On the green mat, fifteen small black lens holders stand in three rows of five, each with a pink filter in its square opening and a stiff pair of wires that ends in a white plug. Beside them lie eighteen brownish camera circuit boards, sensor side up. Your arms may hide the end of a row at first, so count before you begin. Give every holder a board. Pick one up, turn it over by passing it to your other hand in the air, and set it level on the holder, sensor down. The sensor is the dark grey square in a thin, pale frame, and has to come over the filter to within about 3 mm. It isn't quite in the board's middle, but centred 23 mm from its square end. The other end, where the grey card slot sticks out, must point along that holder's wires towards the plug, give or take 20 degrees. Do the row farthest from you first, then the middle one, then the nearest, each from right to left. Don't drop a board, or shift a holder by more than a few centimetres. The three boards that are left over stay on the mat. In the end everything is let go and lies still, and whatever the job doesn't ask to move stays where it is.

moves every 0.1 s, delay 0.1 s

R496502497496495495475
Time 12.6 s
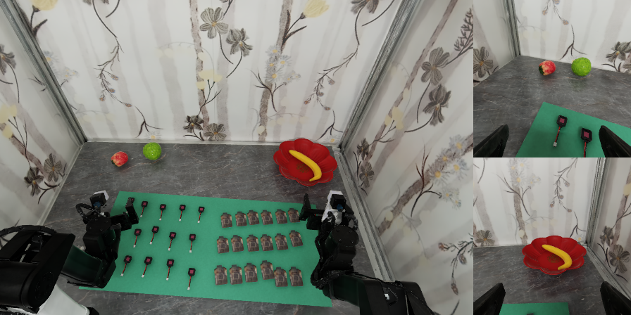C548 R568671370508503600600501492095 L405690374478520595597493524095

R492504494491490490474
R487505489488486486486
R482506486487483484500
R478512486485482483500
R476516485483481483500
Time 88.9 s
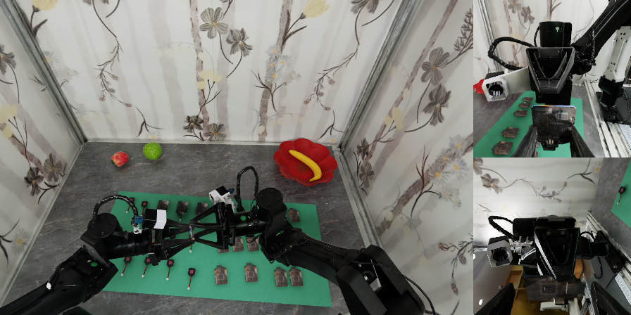C548 R477653332401502483502600499075 L474654330598501519519500402033

R518502498514504493500 L483509501488492505490
R519503498517504491500 L481516506483490507490
R522507500519504489494 L478521511481488508490
R524510501519504488494 L477519514481487508490
R527516500519503486500 L474520518481486508490
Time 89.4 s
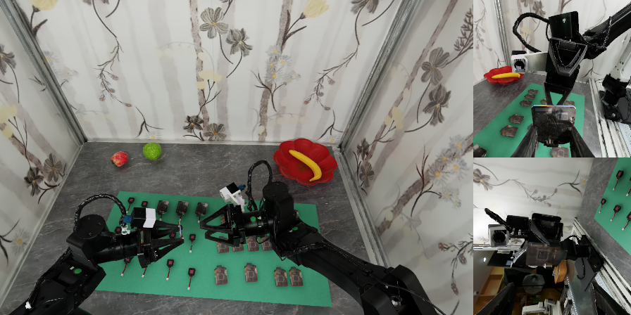C548 R484653332402515489513598517070 L467656331595509528529490405033

R529521498520503485500 L473521520481486509490
R531524497520501483500 L472524522481486510490
R533525495521499481500 L472525522481486510490
R534525494521497480500 L472527523481486511490
R535527492521496479500 L471530523480486512490
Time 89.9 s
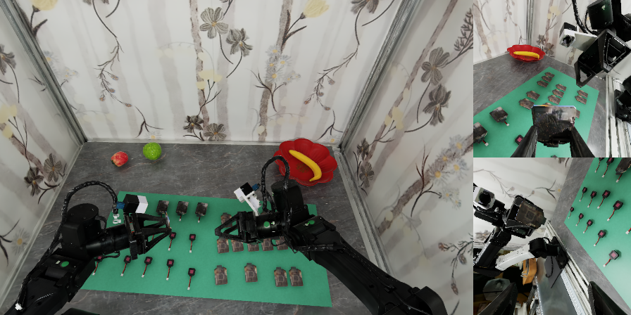C548 R494660333407536498532587538070 L457661340587525542548476416033

R535528490520494478500 L471530524480486512490
R535529489519492477500 L471529523481485513490
R534528490519491477500 L471529523482486513490
R535528490519490477500 L471528523482486514490
R534528490517488477500 L471530524482486514490
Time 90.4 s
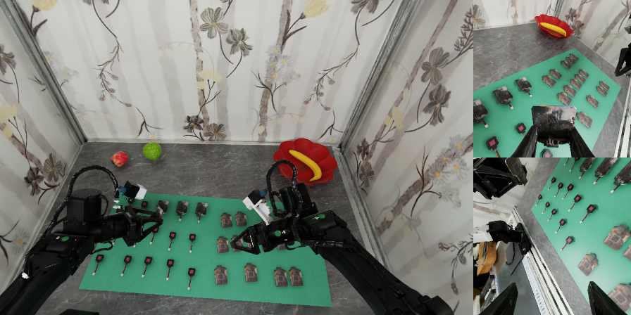C548 R506671331420560502549564559070 L447671351573548548566467433033

R534528490516487477500 L471530523481486514490
R534528491515486476500 L471530522482486514490
R534529491514486476500 L470530522481486515490
R533530491512485477500 L470530521481486515490
R533531490511484477500 L470530521481486515490
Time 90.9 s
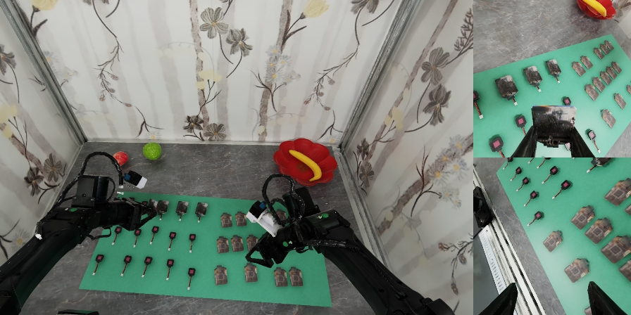C548 R516681330439579505552536577070 L438681362556569545581467451033

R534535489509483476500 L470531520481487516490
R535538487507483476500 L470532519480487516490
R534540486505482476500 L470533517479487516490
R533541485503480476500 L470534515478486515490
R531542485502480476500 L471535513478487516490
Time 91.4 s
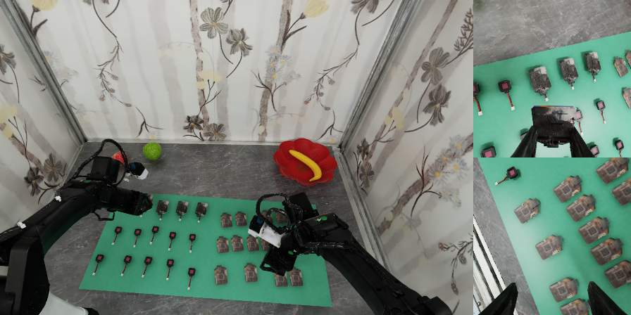C548 R527691329460592507541511590070 L430691373536586536591476467033

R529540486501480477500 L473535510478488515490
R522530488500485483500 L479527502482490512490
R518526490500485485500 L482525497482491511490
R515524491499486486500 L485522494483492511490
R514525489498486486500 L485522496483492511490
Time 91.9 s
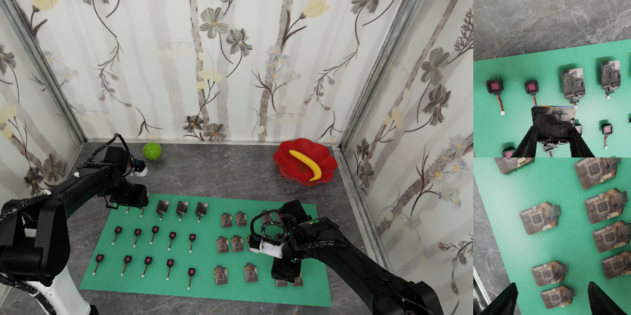C548 R533701328479598505524501597070 L423699380520595524597485480033

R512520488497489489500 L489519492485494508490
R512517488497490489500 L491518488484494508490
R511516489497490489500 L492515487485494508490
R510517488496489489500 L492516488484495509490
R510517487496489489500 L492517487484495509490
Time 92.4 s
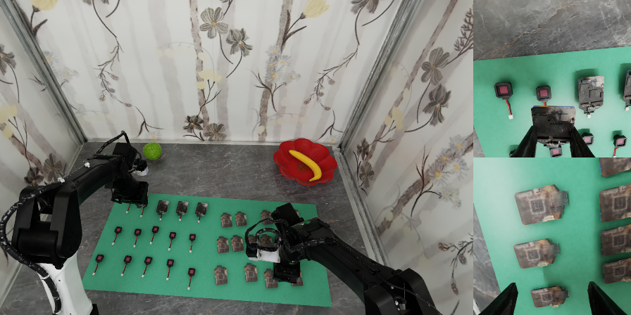C548 R535706328489599504511497599070 L421704383511598515599491486033

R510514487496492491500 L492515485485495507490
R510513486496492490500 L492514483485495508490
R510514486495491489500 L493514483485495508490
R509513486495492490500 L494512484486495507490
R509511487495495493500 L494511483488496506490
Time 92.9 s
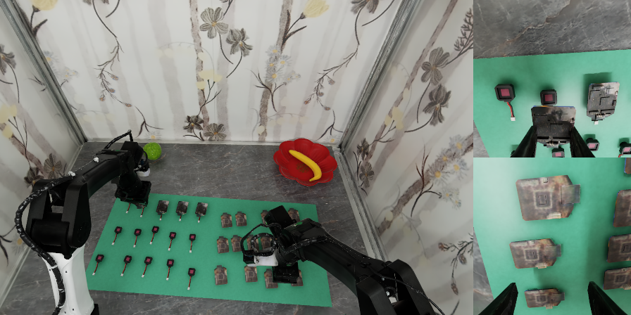C548 R536709328497600504500496600070 L421707384505600507599496489033

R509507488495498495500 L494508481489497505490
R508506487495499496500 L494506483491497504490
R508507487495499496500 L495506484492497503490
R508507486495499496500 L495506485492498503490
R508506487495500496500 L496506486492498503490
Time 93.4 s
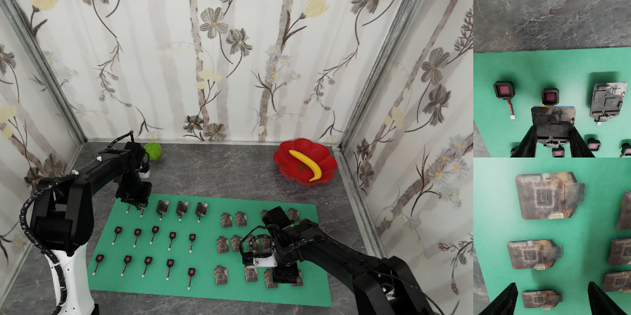C548 R536709328499600504498496600070 L420708382502600504600498491033

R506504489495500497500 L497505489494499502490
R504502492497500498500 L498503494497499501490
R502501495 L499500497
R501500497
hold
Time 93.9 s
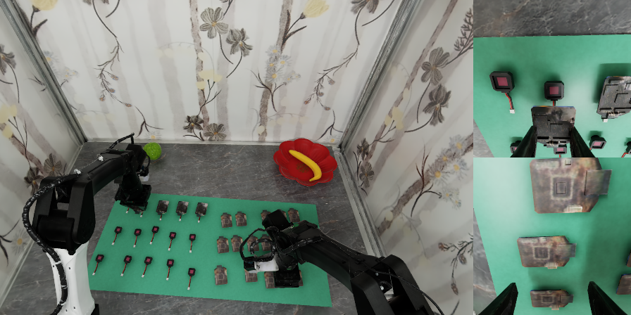C548 R538710325501600500497500600070 L419709380500600499600500492033

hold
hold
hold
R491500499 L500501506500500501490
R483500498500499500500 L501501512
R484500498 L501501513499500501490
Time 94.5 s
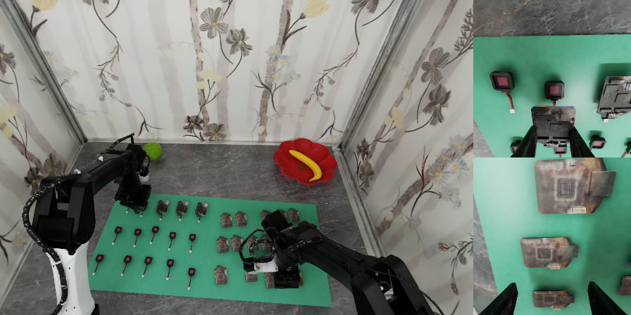C548 R536711324502600500495500600070 L419709381500600499600500493033

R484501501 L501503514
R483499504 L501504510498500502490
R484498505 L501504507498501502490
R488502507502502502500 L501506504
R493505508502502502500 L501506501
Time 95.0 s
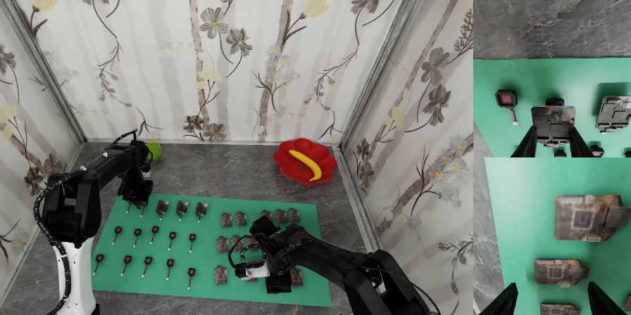C548 R532712322503600498494503600070 L420710385498600498600501492033

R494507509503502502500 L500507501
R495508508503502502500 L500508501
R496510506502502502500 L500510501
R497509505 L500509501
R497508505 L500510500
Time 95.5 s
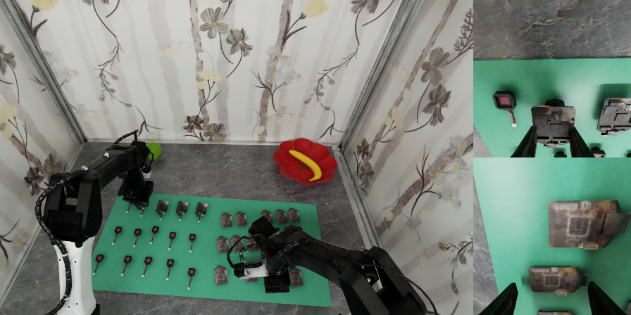C548 R531714322503600499494502600070 L419711385498600497600502492033

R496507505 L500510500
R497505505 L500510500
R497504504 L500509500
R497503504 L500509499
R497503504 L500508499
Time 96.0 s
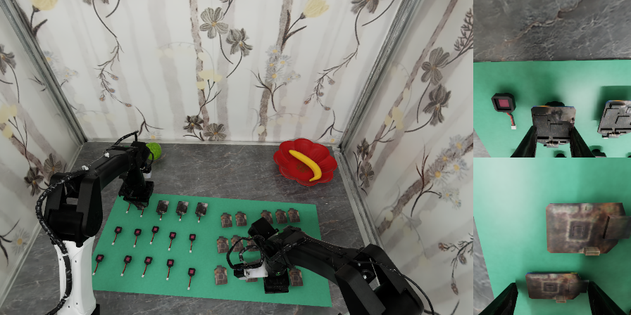C548 R531715323502600499494501600070 L419712385498600498600502492033

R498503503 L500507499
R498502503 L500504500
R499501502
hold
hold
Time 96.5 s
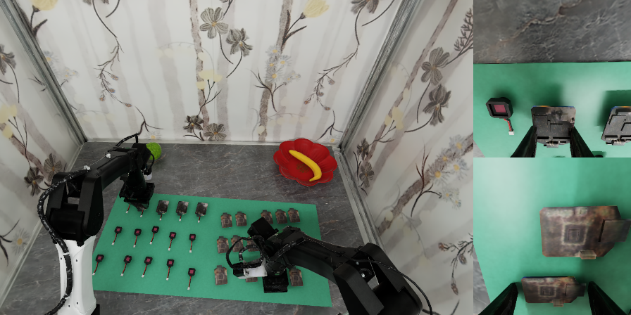C548 R530716324502600500495500600070 L419713385498600497600502492033

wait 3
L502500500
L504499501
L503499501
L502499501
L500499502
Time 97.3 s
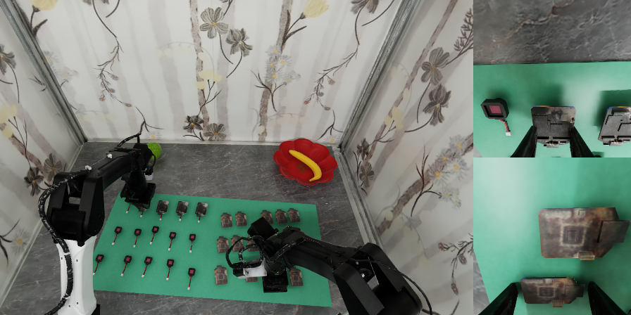C548 R530716324501600500495500600070 L420714385498600497600502491033

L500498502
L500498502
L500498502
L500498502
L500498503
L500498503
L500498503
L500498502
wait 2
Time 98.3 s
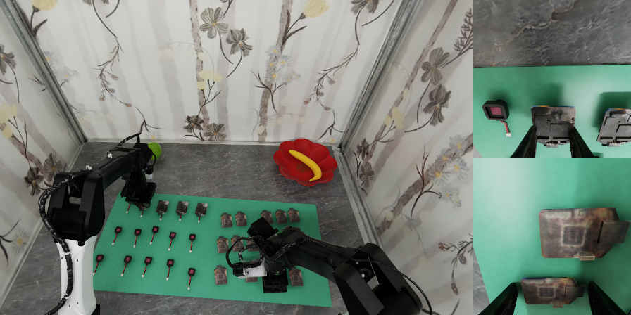C548 R530716324501600500495500600070 L421713386498600498600502492033

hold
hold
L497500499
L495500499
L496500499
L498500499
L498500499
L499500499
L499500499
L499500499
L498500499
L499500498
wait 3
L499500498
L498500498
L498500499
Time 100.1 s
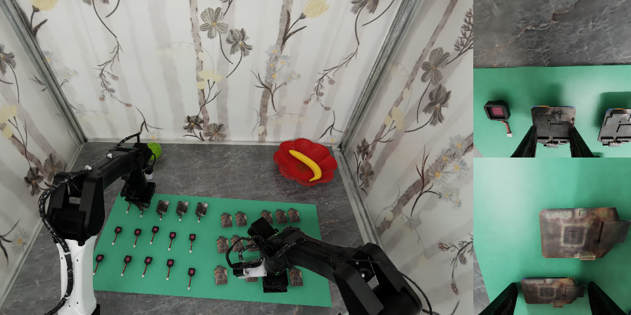C548 R530716324501600500495500600070 L420713385498600497600502491033

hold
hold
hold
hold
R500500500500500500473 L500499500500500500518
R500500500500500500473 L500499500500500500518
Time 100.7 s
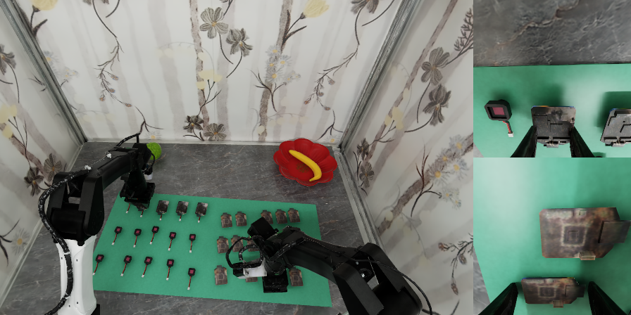C548 R530716324501600500495500600057 L420714385498600497600502491037

R500500500500500500486 L500499500500500500512
R500500500500500500492
R500500500500500500492
R500500500500500500492
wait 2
R500493500 L500492500
R500486500 L500485500
R499475501 L500474501
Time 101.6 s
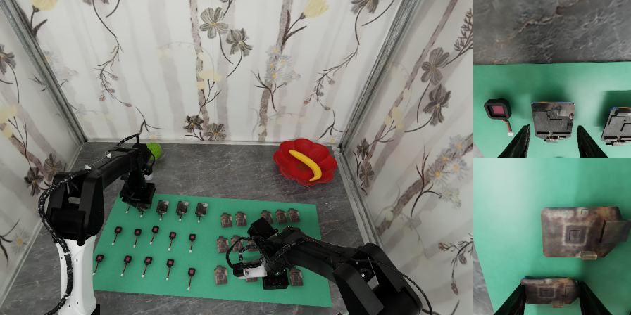C548 R531716323502600498495502600051 L420713384498600495600502491049

R497464504 L501463504
R495463505502506507490 L503462503508501495500
R496468502501512511490 L504464499513503491500
R494472500499518515490 L510466492517505487534
R490471500498521517490 L516467493521506485534
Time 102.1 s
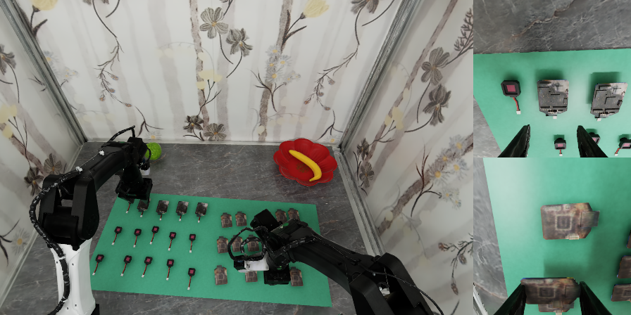C548 R530706324495600499504501600051 L419703381502600501599498490065

R482468502498522519490 L523468494523507483518
R477464505498522520490 L528468495524509482500
R474463507497522521490 L530468495525509482500
R473463507496522522490 L531468495525510482500
R472463506495521522490 L532468494525510482500
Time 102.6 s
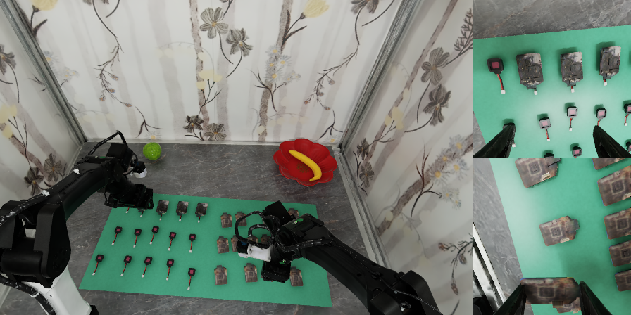C548 R524697324475597498528509595051 L426693372521596521597483481082

R471462506494521523490 L534468495525511482500
R470461507494520524490 L535468494525512482500
R470461508493520524490 L536467493525513482500
R468460509493519525490 L536466491525514482500
R466458511493518526490 L538465490525515482500
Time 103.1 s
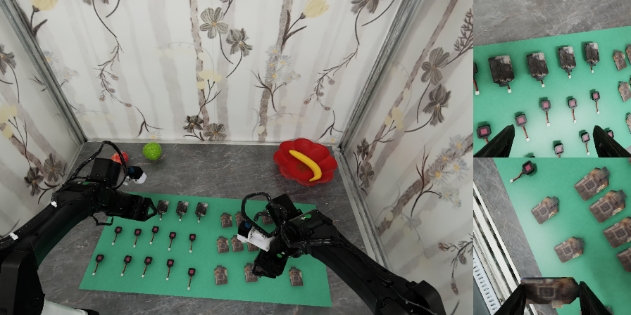C548 R517688324455589495547529584051 L433685363540584538590472467082

R465457513493517527490 L538465489525516482500
R465455513493516527490 L538464488525517482500
R465454514492515528490 L538464487525517483500
R464452514492515528490 L538463485525518483500
R464451514492513528490 L538462484525518483500
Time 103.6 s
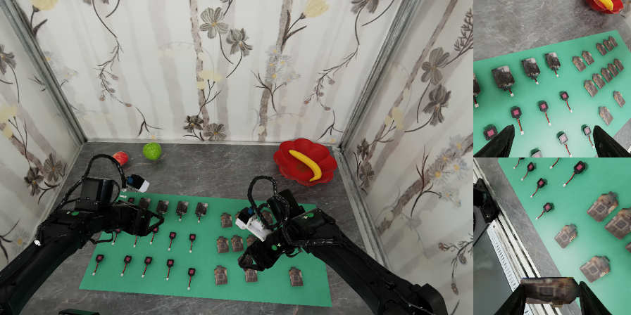C548 R507680325434575493554553565051 L444678354560566546578466448082

R464451514491512528490 L537462483525518483500
R464451512490510529490 L538461482525518483500
R465451511490509529490 L537461481524518483500
R465453508488507528490 L536460480524518483500
R465455505487504528490 L535460479525518484500
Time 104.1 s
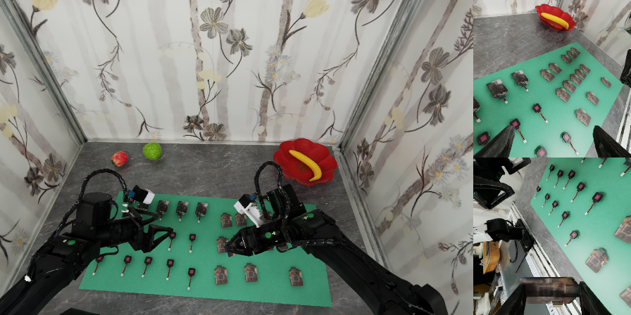C548 R497670329416554495547577544051 L455671345577545545561468428082

R465454505487503527490 L535459477525518484500
R466455505486502527490 L535459476525519484500
R469459505487500525490 L531460479524517485500
R473463505488499523490 L527462481523516486500
R477465504490498521490 L522465484522515487500
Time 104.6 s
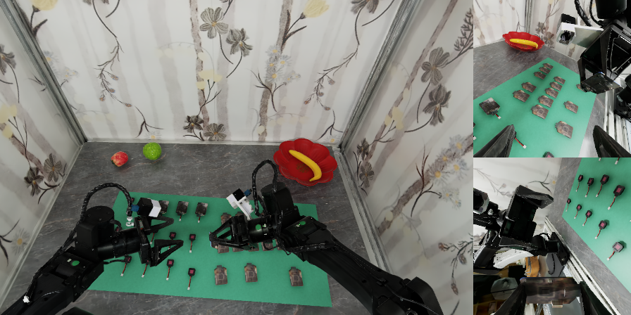C548 R486662331405531491529594520051 L465665336589526537543476413082

R480465502491497520490 L519467485521515488500
R483467501492496519490 L517470486521514488500
R485468500493496518490 L517473486520514489500
R487471498494495517490 L515475487520514489500
R489471497495495517490 L513475488520514489500
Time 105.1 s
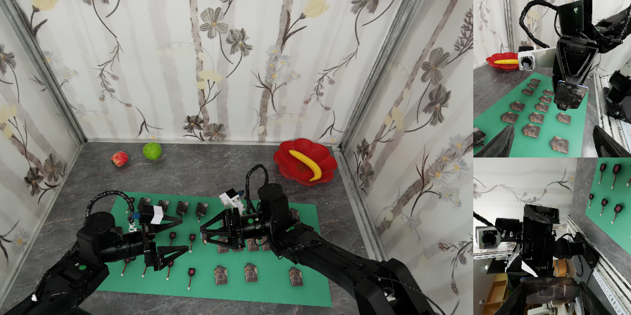C548 R480659332402514486514599499051 L470661333595512527529486405082

R491473496499496514490 L512477490517512491500
R492474495504497512490 L511478491514509492500
R493475495507498510490 L511479492512507494500
R493479496509499508490 L510482493510505495500
R494483497508499507490 L509484495508504495500
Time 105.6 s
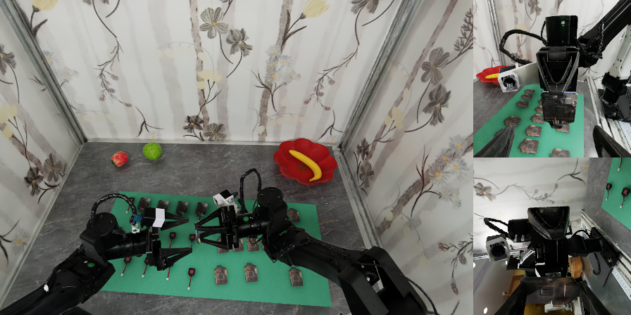C548 R477656331402505483507599491051 L474659331598506521521493402082

R494484498508500506490 L508484497508503495500
R494484499509500506490 L507484498508502496473
R494483500509501507490 L507484498507502496473
R495483501509501507490 L505483499507501496486
R496482502509501507490 L504483499507501496500
